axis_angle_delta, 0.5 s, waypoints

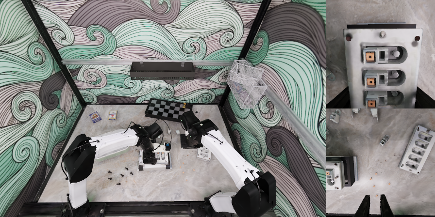R 260 -200 188, 29 4 -96, 6 -100 -2, 15. L 248 -19 81, 1 -23 -97, -100 -6 0, 80. Camera -123 -65 854, 69 -1 -72, 0 -100 1

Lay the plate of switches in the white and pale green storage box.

right position: 0.0 0.0 0.0; gripper: 1.5
left position: 0.8 5.0 5.5; rotation: 0.23 0.40 0.89 4.4; gripper: 6.0
